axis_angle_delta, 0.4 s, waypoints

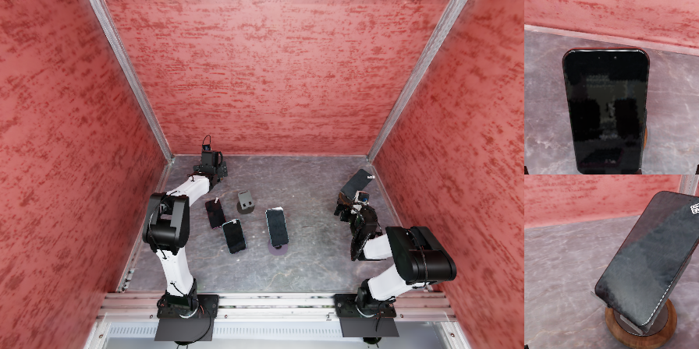R 367 -331 106, 95 -16 -26, -17 -98 -3, 95. L 529 285 143, 77 20 -60, 22 -97 -4, 94. Camera -118 59 877, 64 -1 -77, 0 -100 1

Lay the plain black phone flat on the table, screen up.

right position: 0.0 0.0 0.0; rotation: 0.02 -0.90 -0.44 0.1
left position: 6.0 1.7 -5.0; rotation: 0.32 -0.74 0.59 0.8; gripper: 9.5
